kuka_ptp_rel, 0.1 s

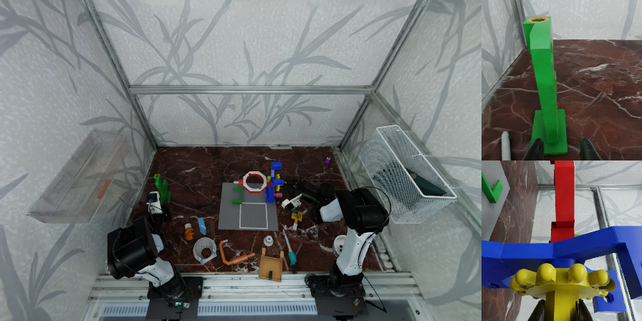R joints 5 113 33 83 -53 -87, 384 -136 139, 54 84 2, -1 -2 100, 24. L joints 31 91 9 65 24 8, 325 413 86, 96 9 -26, 9 -100 -2, 28. Camera -111 61 894, 64 -1 -77, -1 -100 0

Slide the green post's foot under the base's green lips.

R: GRIP(0.0)
L: PTP_REL {A1 -0.08, A2 1.07, A3 0.27, A4 1.13, A5 -0.39, A6 -0.16}
L: GRIP(28.4)
